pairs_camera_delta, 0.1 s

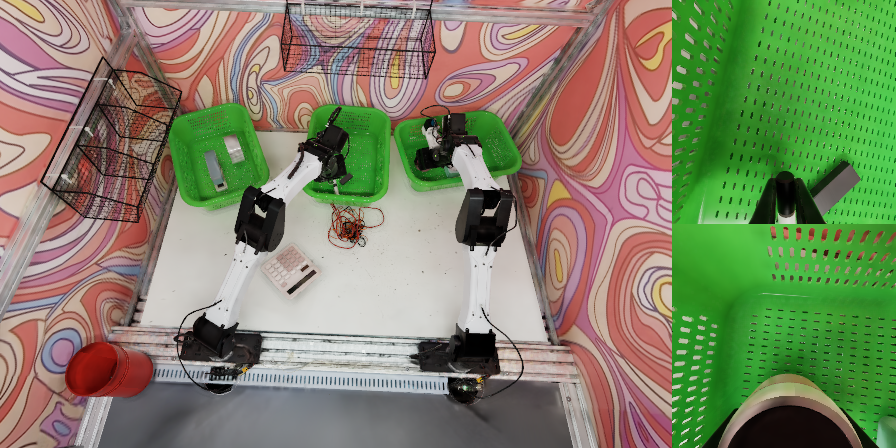R 297 -212 1147, -20 -3 98, 96 -22 19, 59. L -13 -167 1128, 11 2 99, 97 -21 -11, 11. Camera 963, 1 -46 -89

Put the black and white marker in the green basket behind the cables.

R: position x=+0 y=+0 z=+0 grip=-35 | L: rotation rx=+0.0 ry=+0.1 rz=+0.1 grip=-11
